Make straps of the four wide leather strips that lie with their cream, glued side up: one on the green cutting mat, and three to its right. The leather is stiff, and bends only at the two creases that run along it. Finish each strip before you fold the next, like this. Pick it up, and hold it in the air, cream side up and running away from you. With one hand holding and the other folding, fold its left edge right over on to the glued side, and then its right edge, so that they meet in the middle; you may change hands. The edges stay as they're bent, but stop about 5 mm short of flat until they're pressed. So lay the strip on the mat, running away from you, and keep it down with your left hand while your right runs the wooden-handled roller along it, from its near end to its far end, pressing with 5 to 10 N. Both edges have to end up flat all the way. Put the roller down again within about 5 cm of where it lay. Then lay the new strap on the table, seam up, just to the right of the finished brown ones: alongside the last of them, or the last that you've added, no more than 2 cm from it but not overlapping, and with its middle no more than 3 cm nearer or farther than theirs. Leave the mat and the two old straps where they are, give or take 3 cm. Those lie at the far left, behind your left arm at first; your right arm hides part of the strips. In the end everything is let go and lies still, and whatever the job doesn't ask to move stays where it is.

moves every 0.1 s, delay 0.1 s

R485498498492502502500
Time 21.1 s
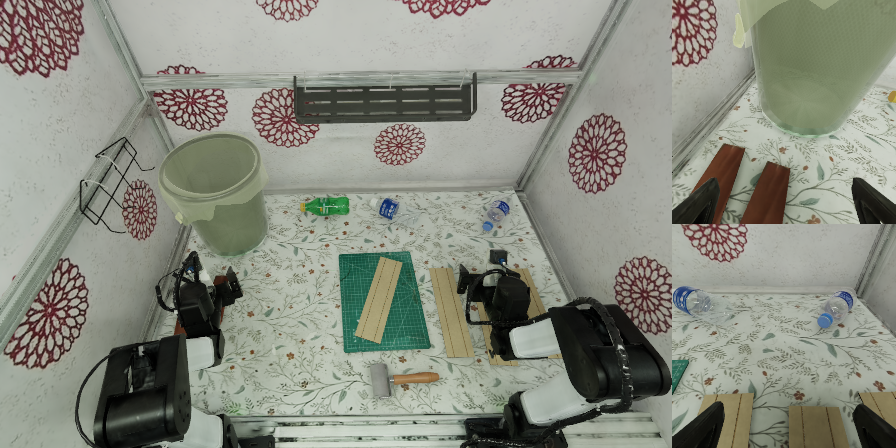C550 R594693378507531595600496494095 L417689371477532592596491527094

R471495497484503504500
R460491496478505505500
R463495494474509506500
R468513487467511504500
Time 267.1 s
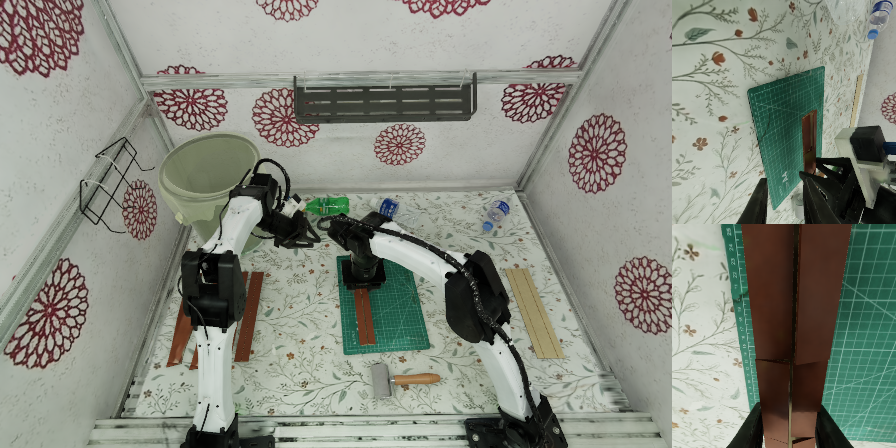C550 R515702366496600501600504507036 L484686393572569505569428494025

R506528505500498497500 L495513490493501503500
R506528503499498497500 L496513491493501503500
R506526503499499497500 L496512491493501503500
R506524502499499497500 L496512492494500502500
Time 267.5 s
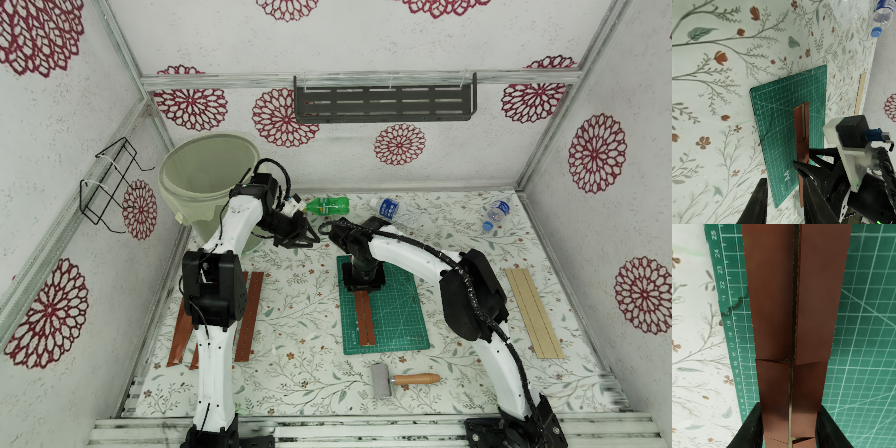C550 R515707367496600501600504507036 L484686393571570503570429494025

R507522502499499497500 L497510493495500502500
R507522501499499497500 L498507495496500501500
R508522501499499497500 L499506496497500501500
R508521500499499497500 L499505497
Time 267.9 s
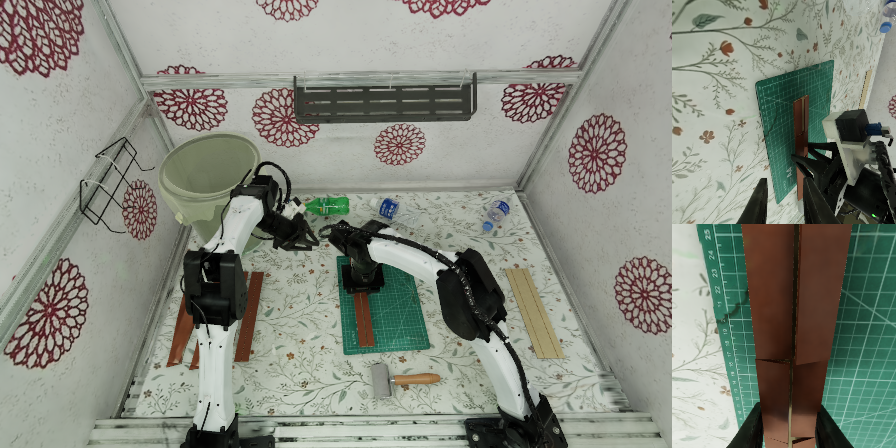C550 R514710368496600502600504507036 L483689391570572500572430497025

R508519500498499497500 L499502499
R508517501499499497500
R508516500498499497500
R508515500498499497500
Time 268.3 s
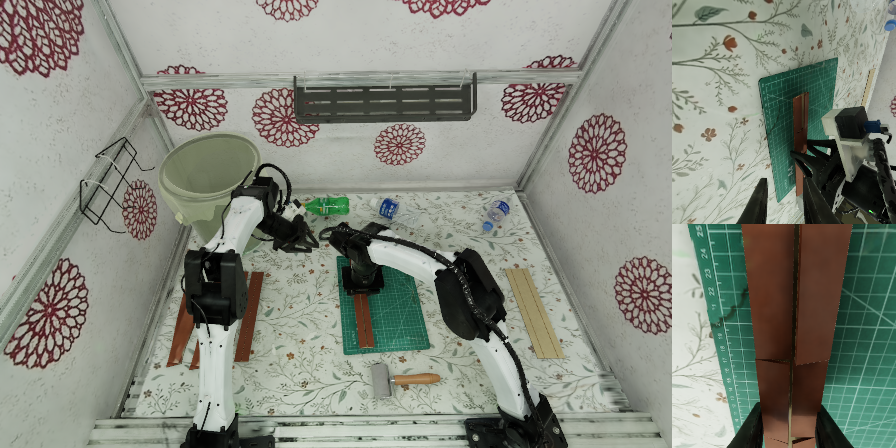C550 R514712368496600502600504507036 L483689391569572500572431498025

R508514499498500496500
R508514499498500496500
R508514499498500496500
R508511499499500497500
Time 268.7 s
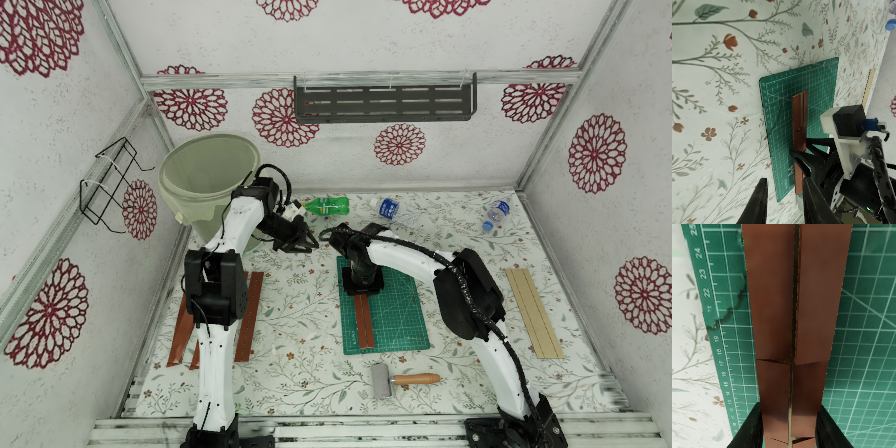C550 R515713368497600501600503507036 L483689391569572499572431498025

R506507499
R503503500
hold
R499498501
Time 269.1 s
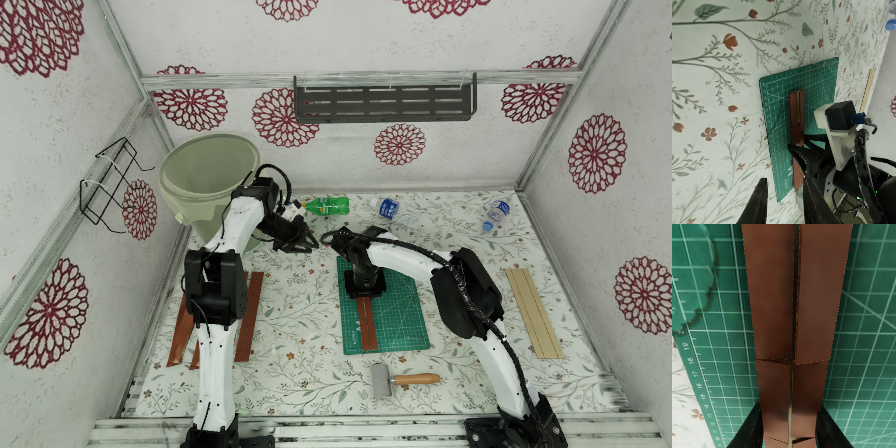C550 R517716368499600500600501507036 L483690391569572499572431498025

R499498500
hold
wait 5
R499499500500500500531 L501499500500500500475
R499499500500500500531 L501499500500500500475
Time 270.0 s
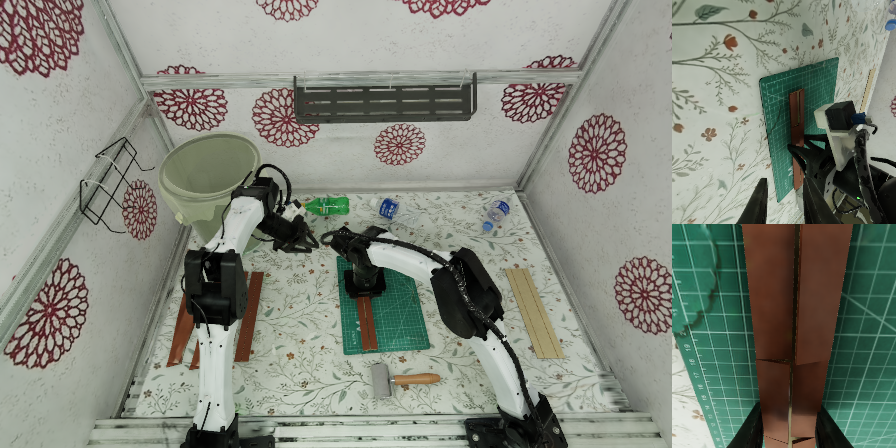C550 R517716368499600501600501507042 L483689391569572499572431498017

R499499500500500500518 L500499500500500500492
hold
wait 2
R500489500
R500479500
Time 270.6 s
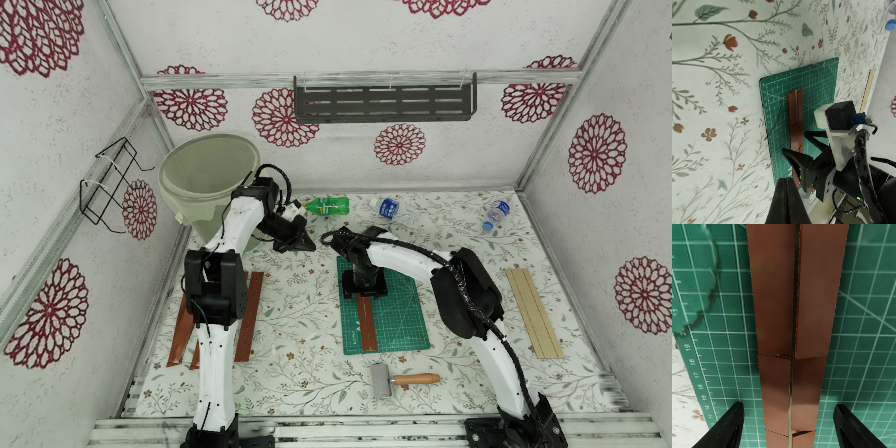C550 R517716368499600501600501507066 L483689391569572499572431498000

R501470498502494503500
R502465495504489506500
R507464486507483509500
R508463481509480512500
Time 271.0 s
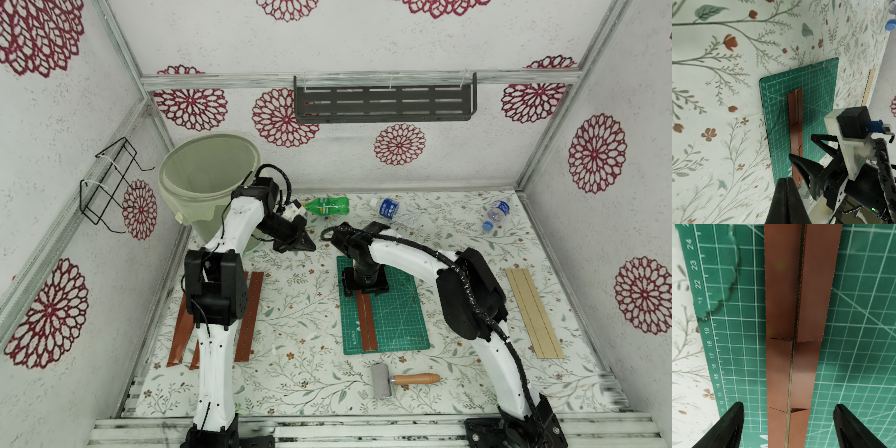C550 R517710367498600502599502513066 L483689391569572499572431498000

R506468478511477514500
R502473479512476516500
R500480478513475517500 L514503504
R499484477513474518500 L528506508
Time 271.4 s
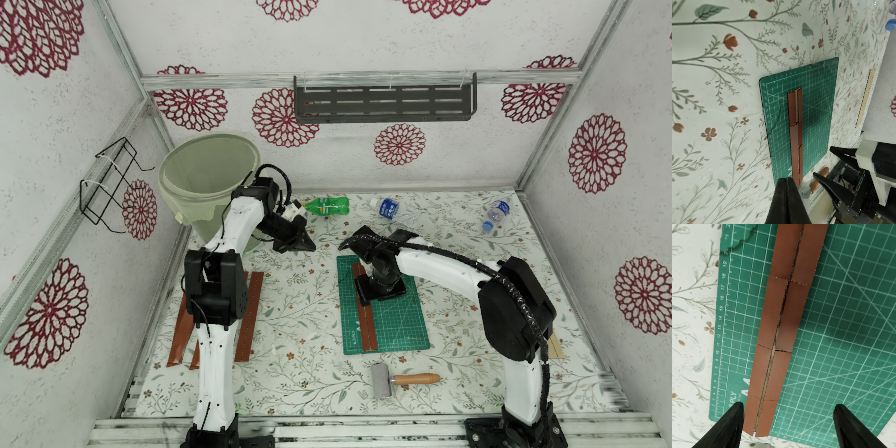C550 R524702358489599508594508533066 L483689391569572499572431498000

R498485477513474518500 L540511512
R496485477513473519500 L547518513
R492487486511480515500 L531518511
R492489485511480515500 L527520513499497500500
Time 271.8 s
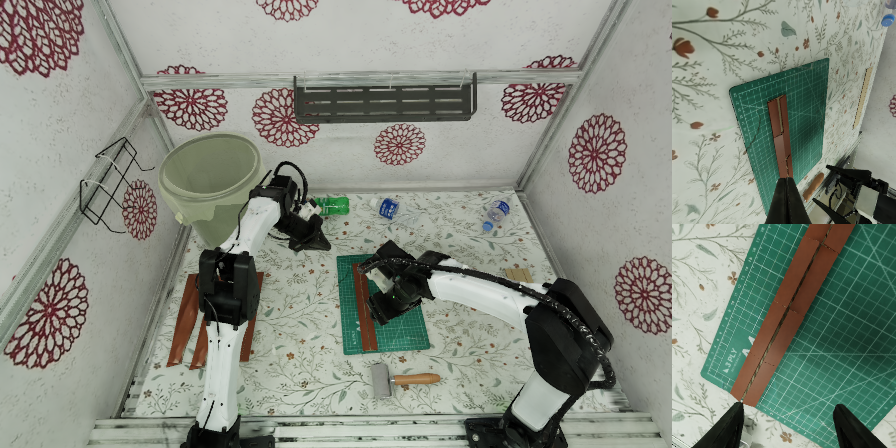C550 R528699349475596513583514554066 L495691391570572497571430496000

R494490482511478516500 L528520515500497500500
R500493473511475517500 L533525518501497500500
R500490471512474518500 L538531516
R498489473513473519500 L535538513
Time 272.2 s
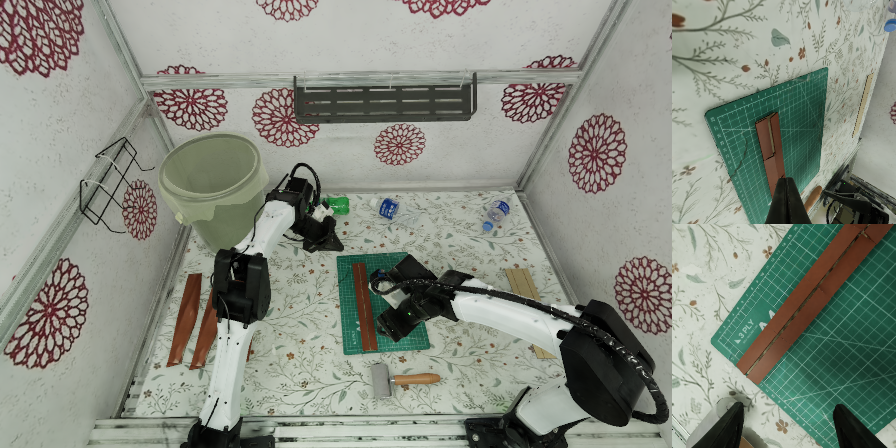C550 R530699340463592515569517570066 L504696394570571498571430497000

R498490474513473519500 L527542513
R499492474513473519500 L515533512500497501500
R499493472513473519500 L507523511501497500500
R499495471513472519500 L502512509502497500500
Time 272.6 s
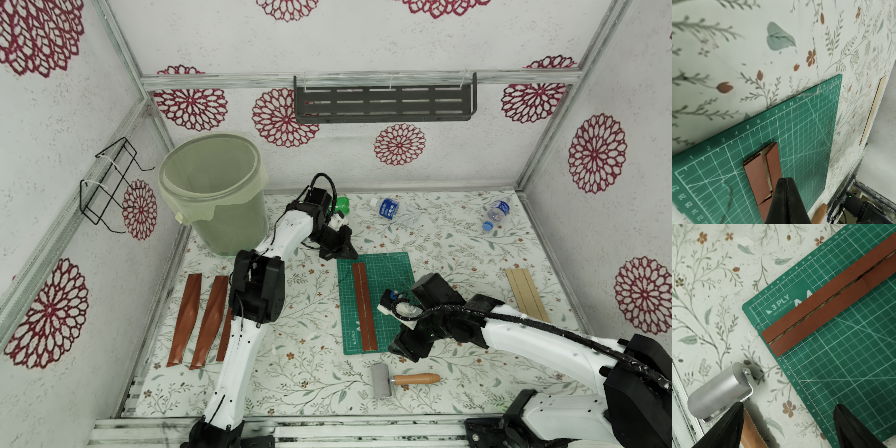C550 R534699330447584513546516587066 L513708395570572496572430498000

R499495471513472519500 L501506508502498500500
R500497471513472519500 L501507505
R500499470513472519500 L500507504
R500503470513471519500 L500506504
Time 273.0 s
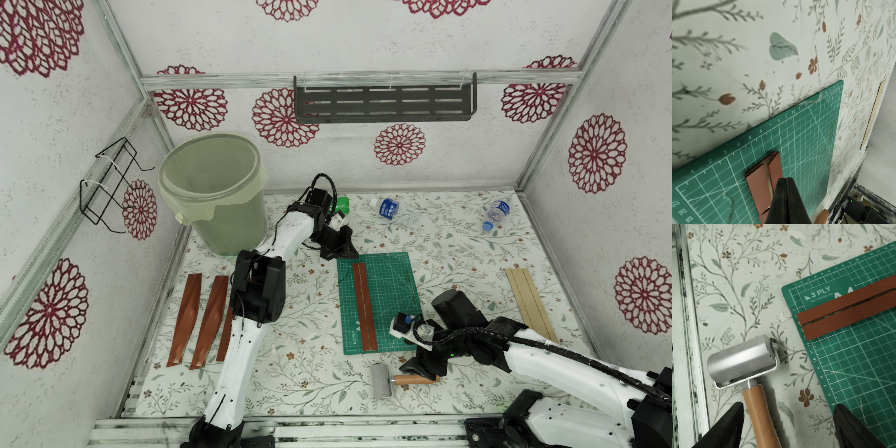C550 R537701322436576508526512596066 L513707396570571497571430497000

R499505471513471519500 L500507504
R495509479511475517500 L500506503
R491510486510480515500 L500505503
R489504493508486513500 L500503502
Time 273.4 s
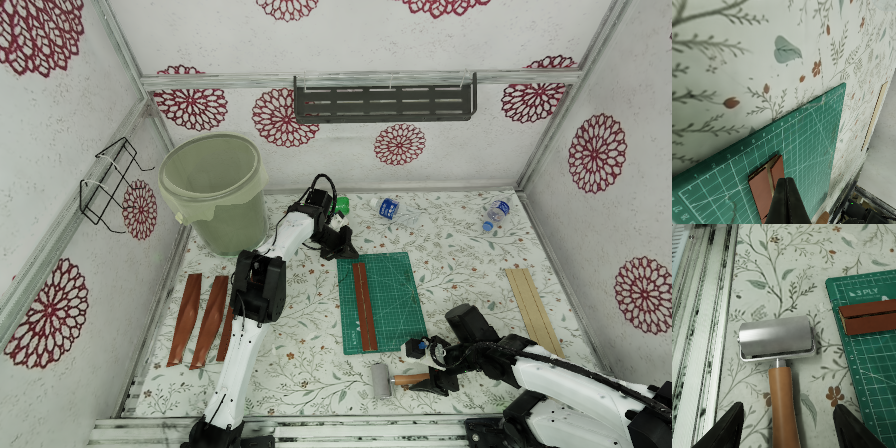C550 R539708313427569497500505600066 L513709397570572498572430498000

R488503497506491511500
R487501499505494510500
R488504498503495508500
R490502497502496507500
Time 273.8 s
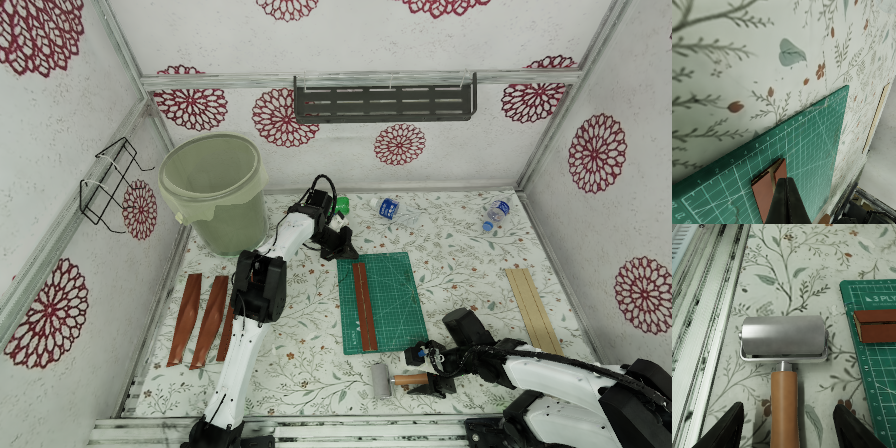C550 R538712313425566496496501600066 L513709397570572498572430498000

R490500497502497507500
R491500497501497507500
R492503496500498506500
R492503495500498505500
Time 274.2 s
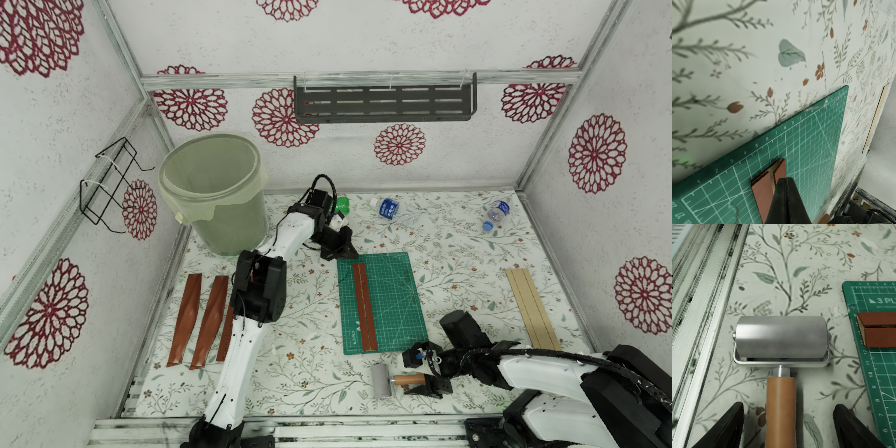C550 R537713314424565496495499600066 L513709397570572498572430498000

R492503495500498505500
R493500497500498505500
R495498498500499505500
R496497497500499505500
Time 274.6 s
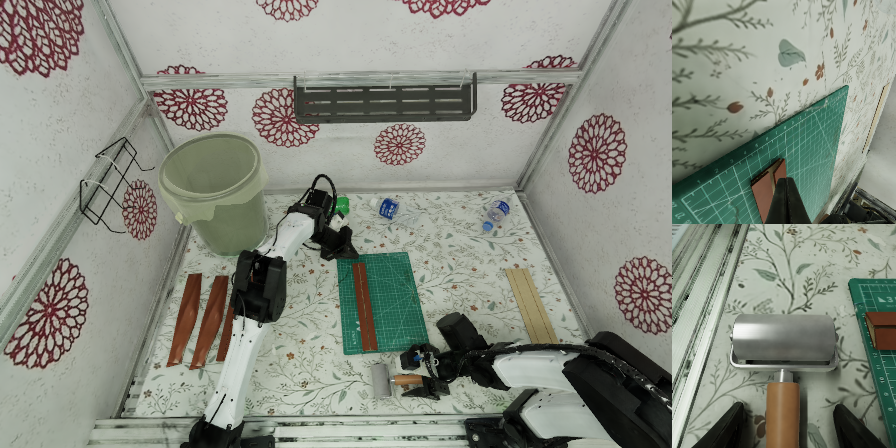C550 R536715313424564496493499600066 L513709397570572498572430498000

R497497496499499504500
R498498495499499503500
R498498495498499503500
R498498495498499503500
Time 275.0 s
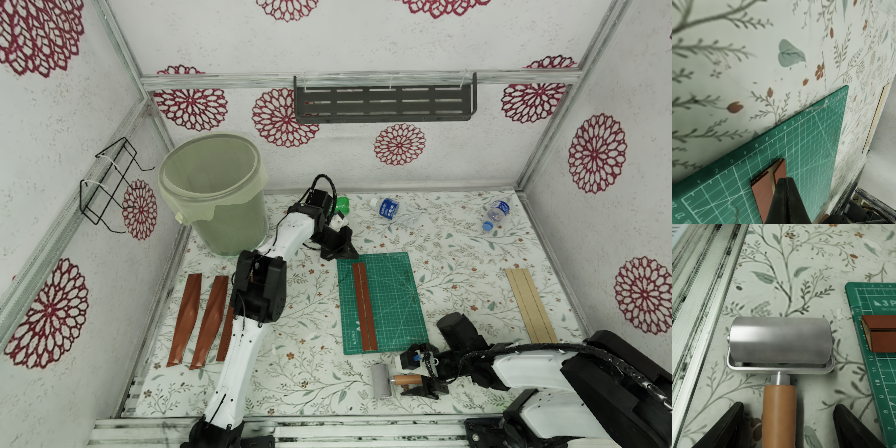C550 R535715314423563497494498600066 L513709397570572498572430498000

R498497495499499503500
R498498496
R499498497
R498498500
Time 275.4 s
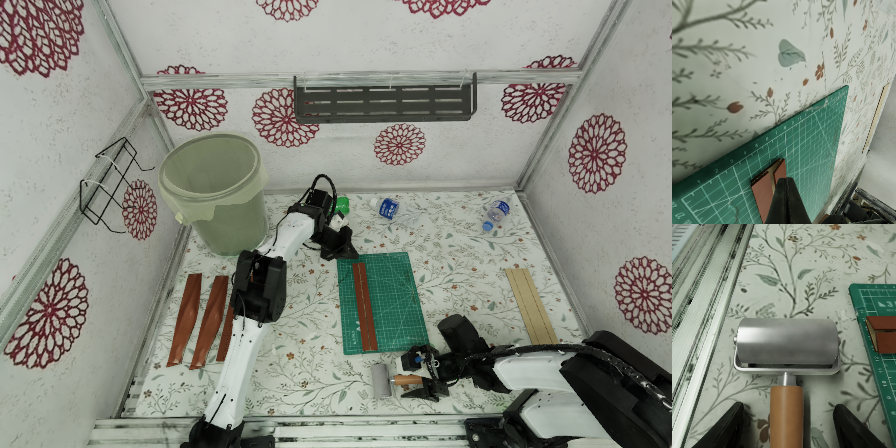C550 R535715313422562496494499600066 L513709397570572498572430498000

R499498500
hold
hold
hold
R500500500500500500460 L499503497501499500500
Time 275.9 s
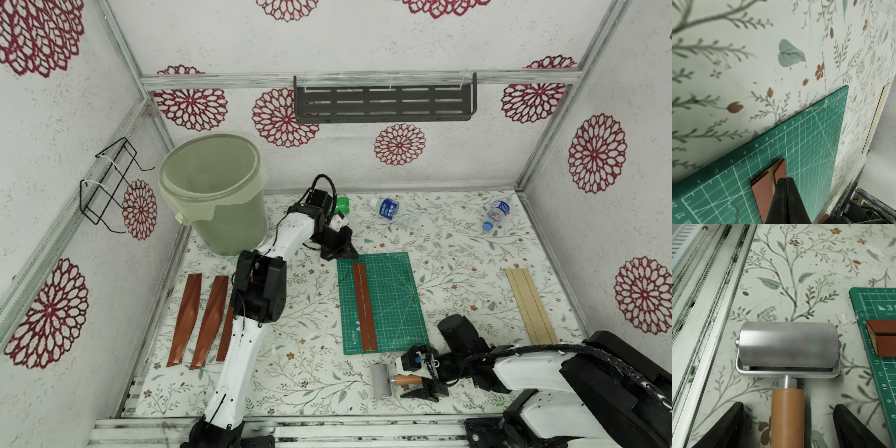C550 R535714312421561495493499600066 L513709397570572498572430498000

R500500500500500499460 L498507494
R500500500500500499460 L497509493
R500500500500500499473 L498499499502498499500
R501500502500500499479 L497495503504498500500
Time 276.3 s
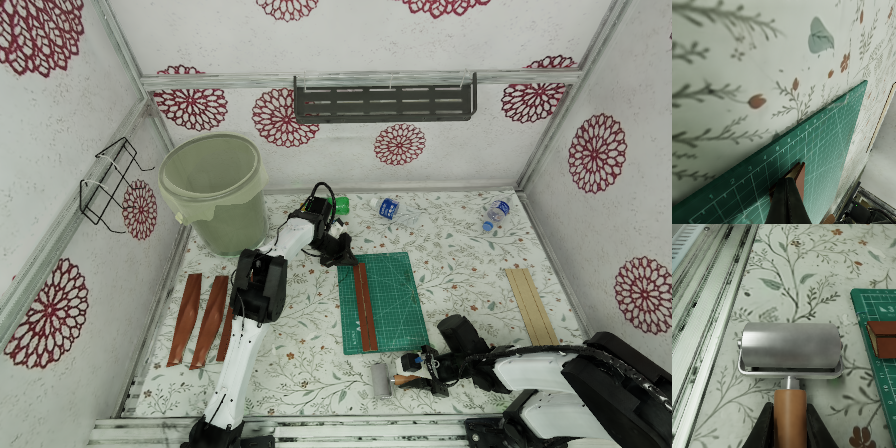C550 R535714312421561495493499600023 L512714395570571497571430500000

R501501502500500499479 L497499503503498501500
R500493502500500500479 L497501501
R501486501 L496503500
R500479501499504499490 L495505498
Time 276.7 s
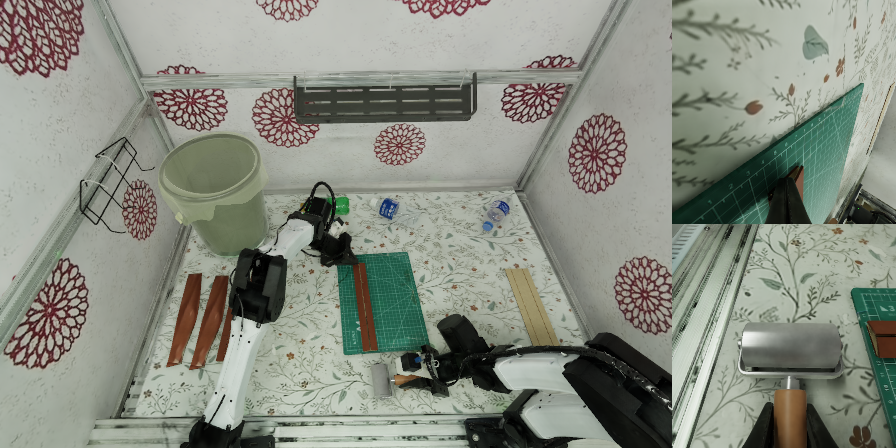C550 R535714312422562494493500600023 L513714396571571499570429498000

R498473503499507499490 L494506497
R494472507498514498490 L493507496
R493475507496520496490 L493508495499498503500
R493480508494525494490 L493508495499498503500
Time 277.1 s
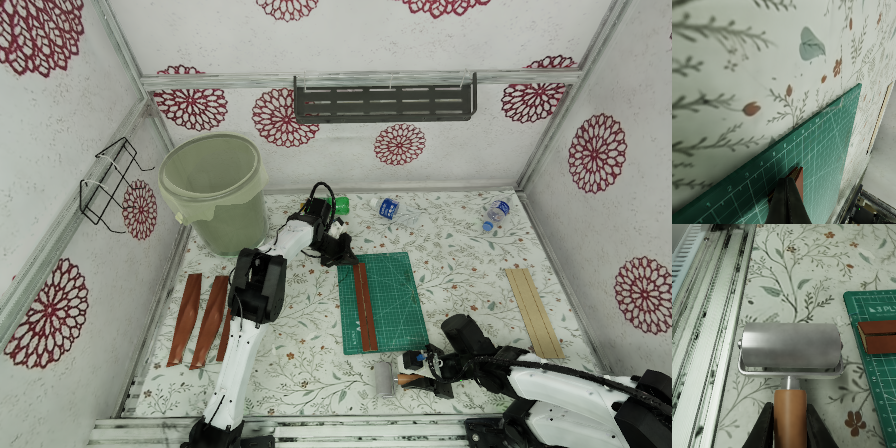C550 R536708310424565499500502600023 L513714396572570500570428497000

R494480512494529494490 L493508495498498503500
R492478518495531494490 L493508495498498503500
R490475522497533495490 L493508495497498504500
R488473524498533496490 L493508495497498504500
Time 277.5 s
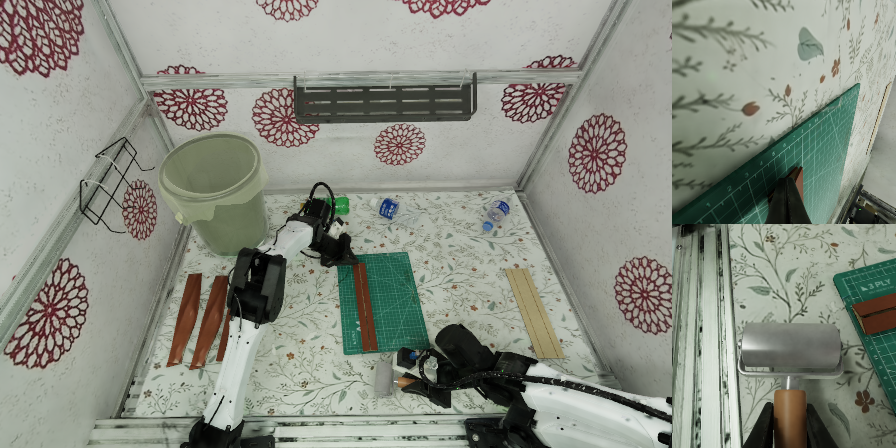C550 R536706309433574508522509597023 L513714396572569500569428496000

R487473524499534497490 L493508495497498504500
R486473525499534498490 L493508495497499504500
R485474526499534498490 L494507497498499503500
R484474526500534498490 L494507497498499503500
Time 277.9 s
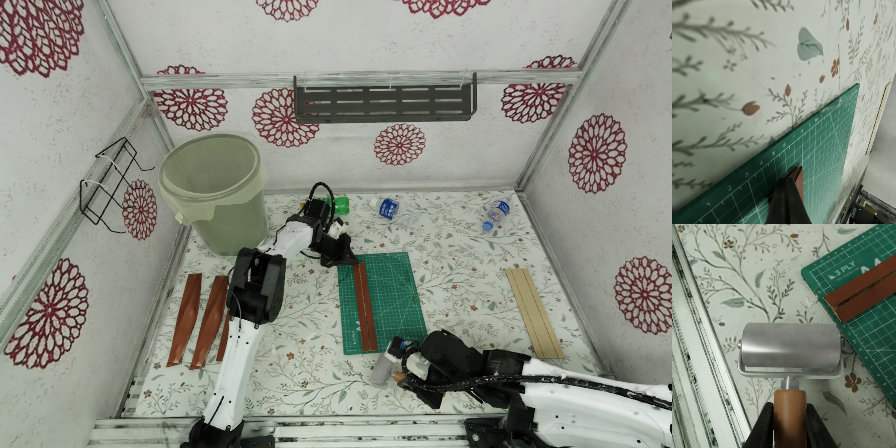C550 R534703310446582519547511587023 L513714396572569501569428496000

R483474526500534498490 L494507497498499503500
R483475525501533498490 L495507497498499503500
R484477526501533498490 L495506498498499503500
R484480525502533498490 L495506498498499503500
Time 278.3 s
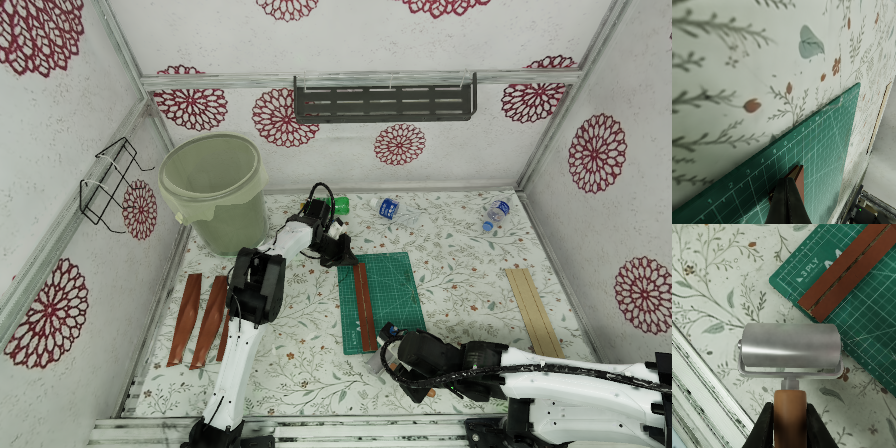C550 R530699314463589527573510568023 L513714396572569501569428497000

R485482525502533497490 L495507498498499503500
R485484524502532496490 L496506498498499503500
R486485524502532496490 L496506498498499503500
R488488524502531495490 L495506498498499503500
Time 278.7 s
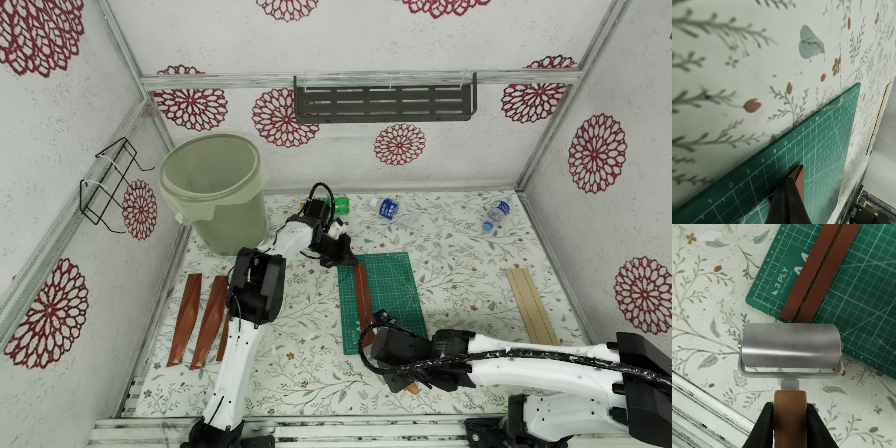C550 R527697317477592530588507548023 L513714396572569501569428497000

R490492523502531494490 L495506498498499503500
R492502521503529494490 L496506498498499503500
R494510521503526493490 L495506498498499503500
R498507518505519495490 L495506498498499503500
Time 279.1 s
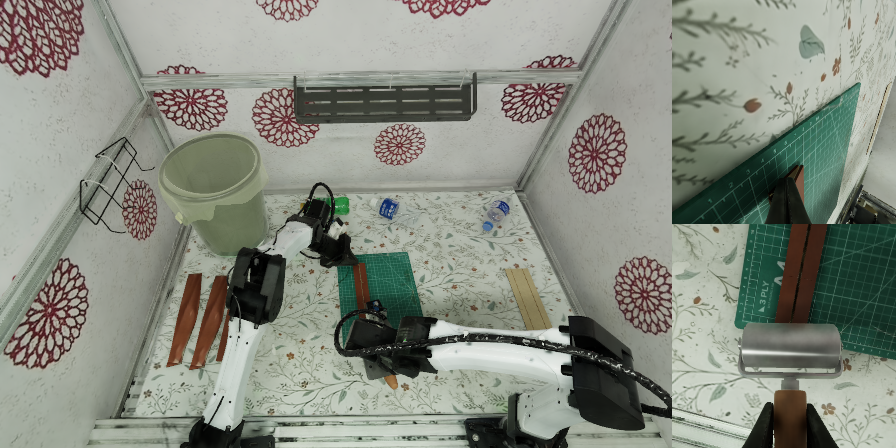C550 R522699321493596528598501520023 L513714396572569501569428497000

R500506516506512497490 L495506498498499503500
R499504514508507500490 L496506498498499503500
R499501515509505500490 L496506498498499503500
R499506514509503500490 L496506498498499503500
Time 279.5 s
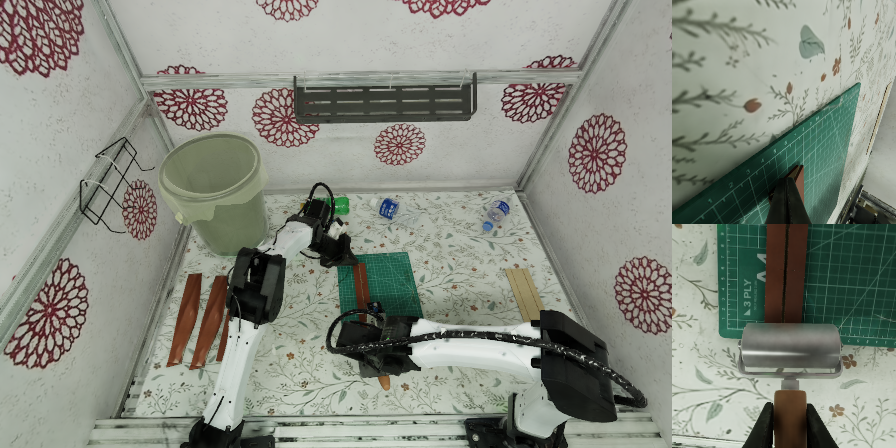C550 R522702321497596527599499512023 L513714396572569501569428497000

R501509514509502499490 L495506498498499503500
R501510513508502498490 L495506498498499503500
R500507513508502498490 L495506498498499503500
R500507512508502499490 L496506498498499503500
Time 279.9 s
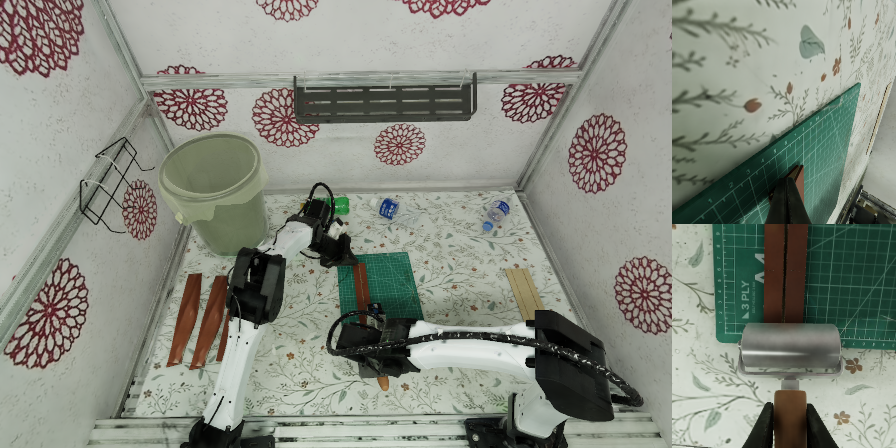C550 R522704321497596528599500510023 L513714396572569501569428497000

R500510510507501499490 L495506498498499503500
R501512509506501498490 L496506498498499503500
R501513507505500498490 L496506498498499503500
R501512505504500497490 L495506498498499503500
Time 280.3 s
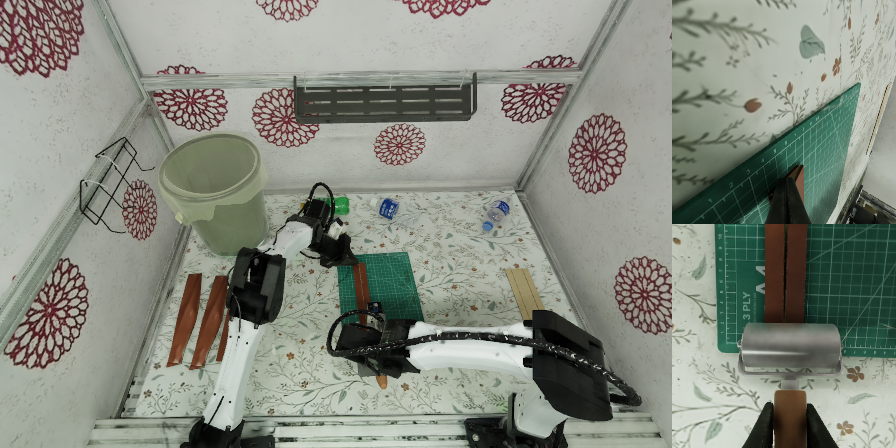C550 R522705323497595532600500509023 L513714396572569501569428497000

R502511503503500497490 L496506498498499503500
R502510503502500497490 L496506498498499503500
R503510502502500497490 L496506498498500503500
R503510502502500497490 L496506498498500503500
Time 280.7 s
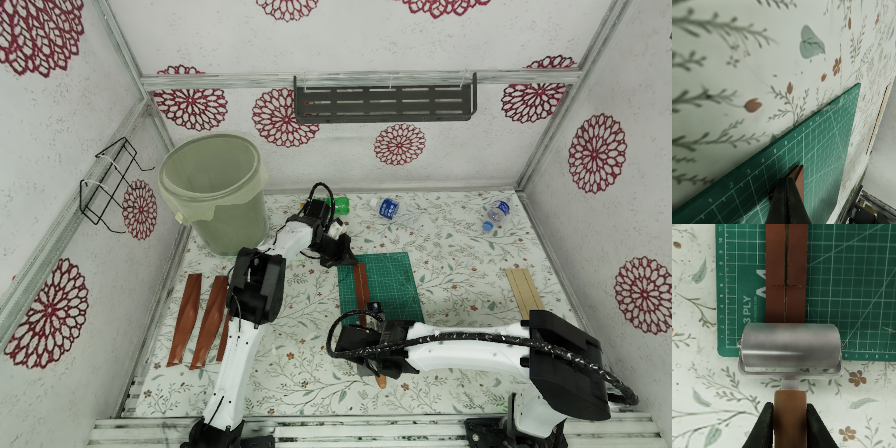C550 R521705324497594533600500509023 L513714396572569501569428497000

R503510502502500497490 L496506498498500503500
R503508502 L496506498
R503507501 L496506498
R504506499 L496506498
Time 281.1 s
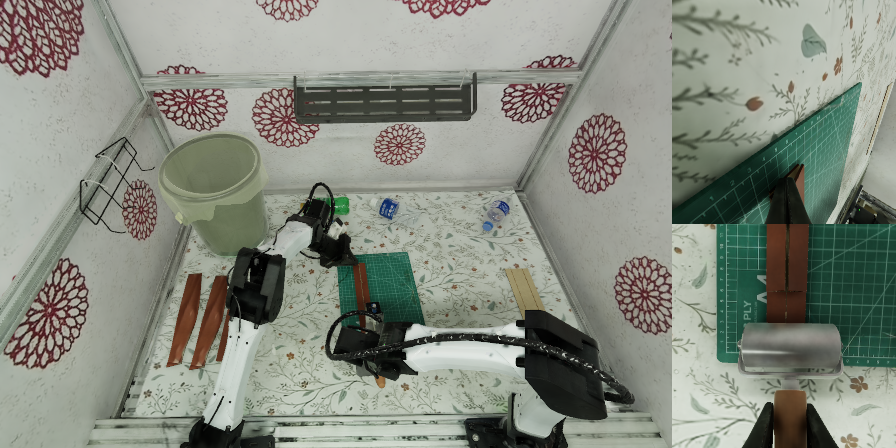C550 R521706325497593536600499509023 L512714395572570501570428497000

R505505497 L496506498
R505505496497500498490 L496506498
R505505495497500498490 L496506498
R504505495497499498490 L496506499
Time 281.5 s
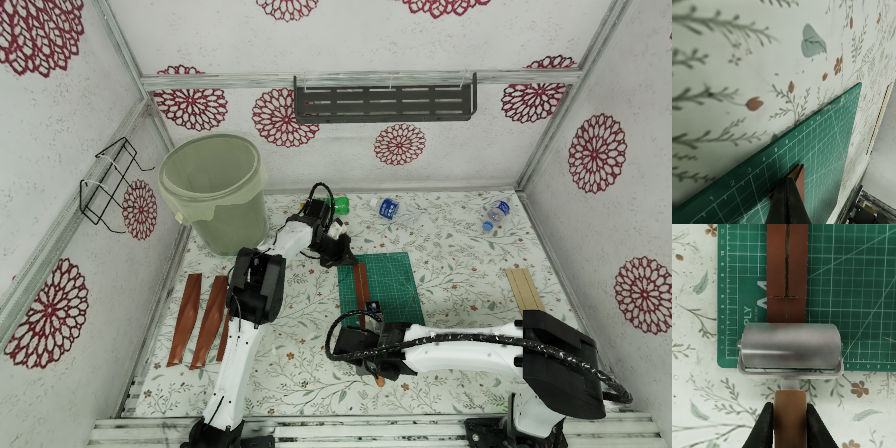C550 R521706326497593538600499508023 L512714395572570501570428497000

R504505495496499498490 L496506499
R504505495496499498490 L496506499
R504505495496500498490 L497506499
R503504501496499498490 L497509497
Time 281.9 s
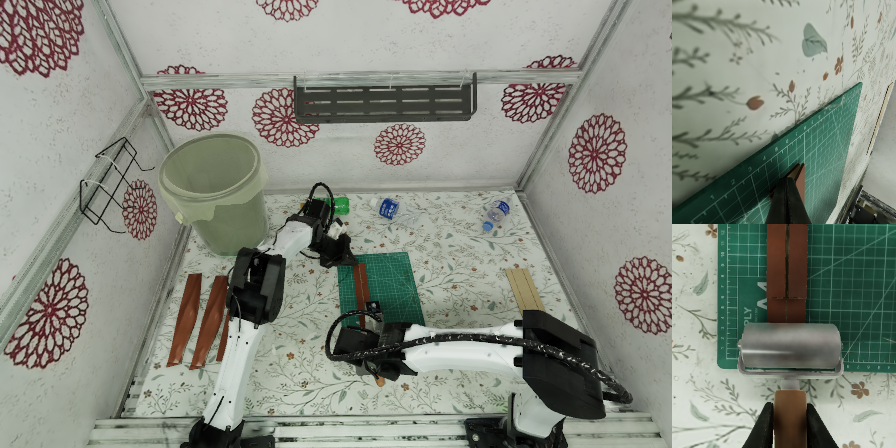C550 R521706326497592538600499508023 L512714395572570500570428498000

R501504507496499498490 L497511496
R500504513496499498490 L497511496
R498504517496498498490 L497511496
R498504521496498498490 L497511496
R498503523496497499490 L497511496
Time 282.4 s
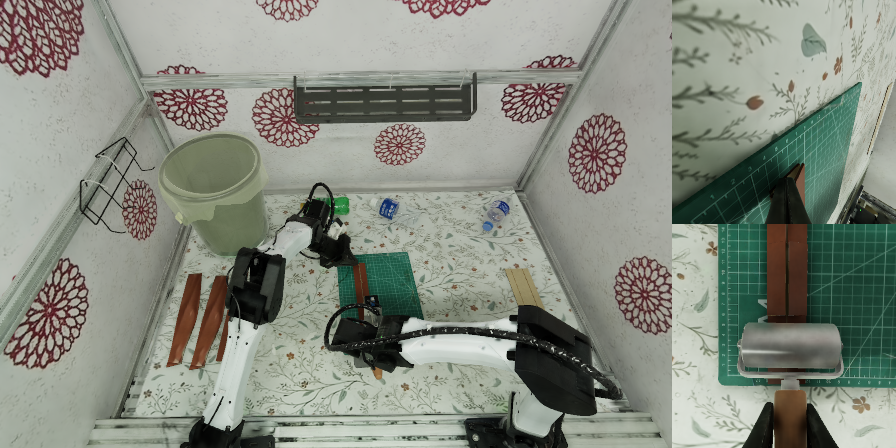C550 R520706331498592539600499507023 L512714395572570501570428497000

R498502525495497499490 L497511496
R499502526495497499490 L497511496
R498503534497498499490 L498511495
R498503539 L499511493497500502500
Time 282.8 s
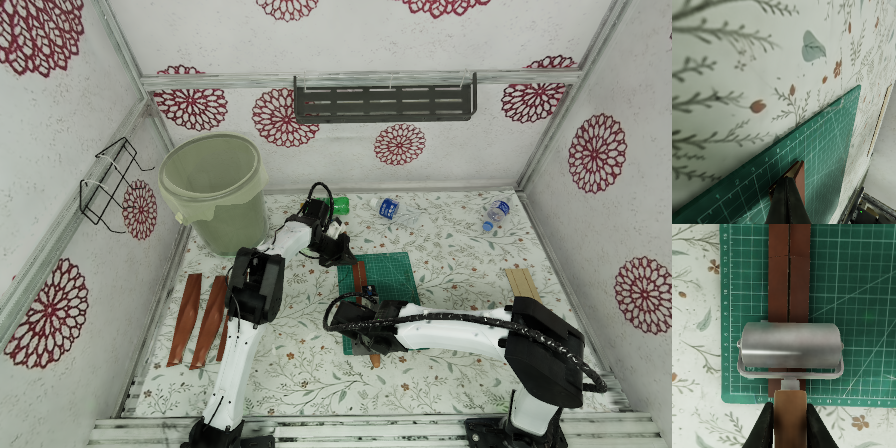C550 R519706336497594534600499509023 L512714396572570502570428497000

R499502541 L500511492497501502500
R500501539 L500511492497501502500
R501500532 L500511493497501502500
R500499529498497499490 L500511493497501502500
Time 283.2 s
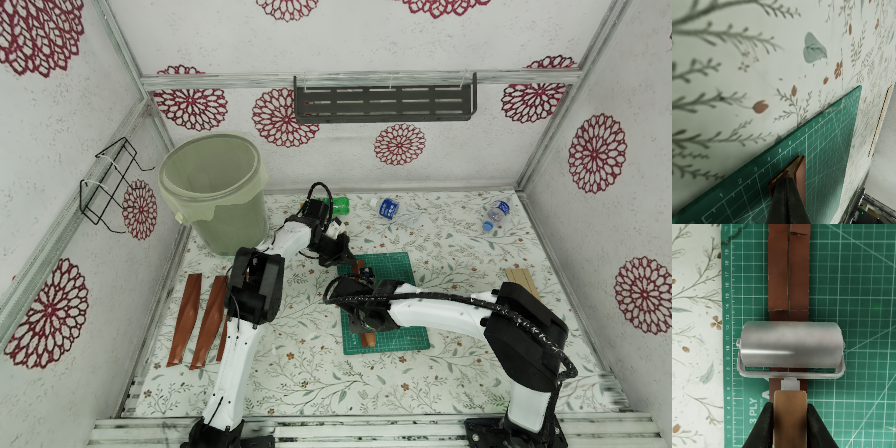C550 R518707349497593537600500507023 L512714396572570503570429497000

R500498529498497499490 L500511493497501502500
R500498530498498499490 L500511493497501502500
R500498532 L500511493497501502500
R501498531498498499490 L500511493497501502500
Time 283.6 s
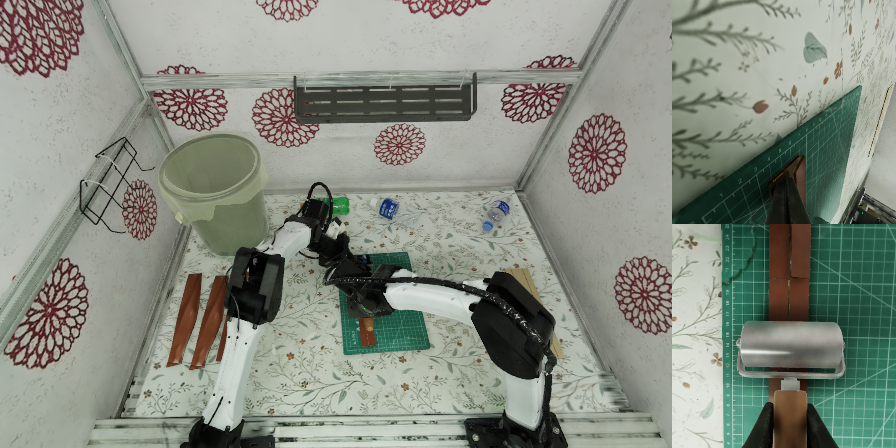C550 R517707359497593537600500508023 L512714396572570503570429497000

R501498528498498499490 L500511493497501502500
R501498525497498499490 L500511493497501502500
R501498517497498499490 L500511493497501502500
R502499514497498499490 L500511493497501502500
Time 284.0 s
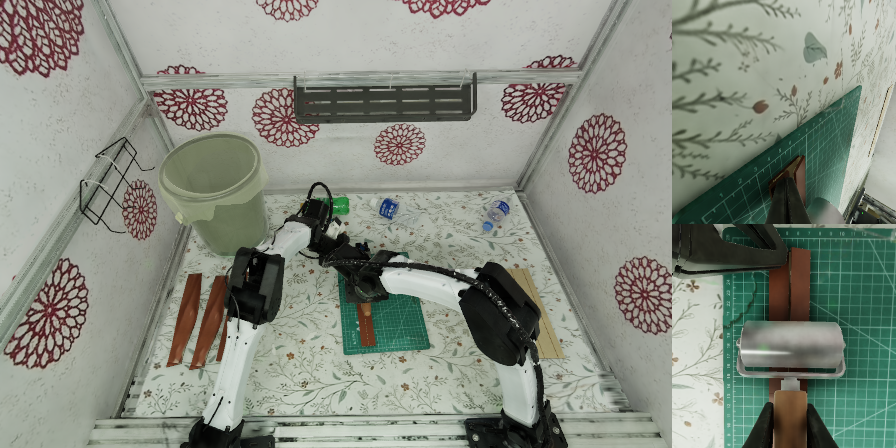C550 R516707369497593537600500508023 L512714396572570503570429497000

R502500512497498499490 L500511493497501502500
R502500513498498499490 L500511493497501502500
R502501514 L500511493497501502500
R503502511498498499490 L500511493497501502500
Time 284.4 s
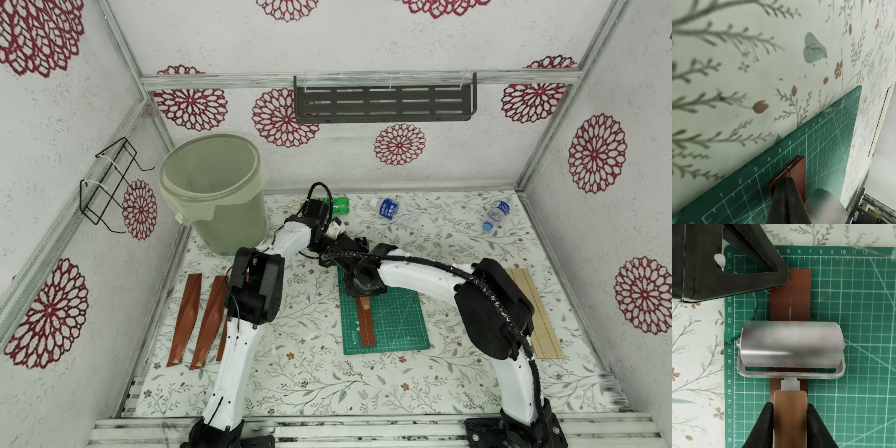C550 R516707372497593537600500508023 L512714396572570503570429497000

R503502511497498499490 L500511493497501502500
R503502510497499499490 L500511493497501502500
R503502509497499499490 L500511493497501502500
R503503504497499499490 L500511493497501502500
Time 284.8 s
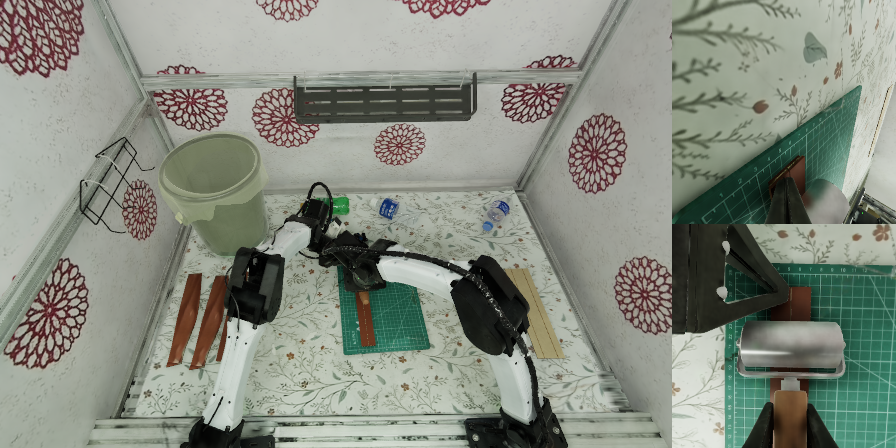C550 R516707376497593538600500508023 L512714396572570503570429497000

R504502502496499499490 L500511493497501502500
R504502500496499499490 L500511493497501502500
R504503500496499499490 L500511493497501502500
R504503500496499499490 L500511493497501502500
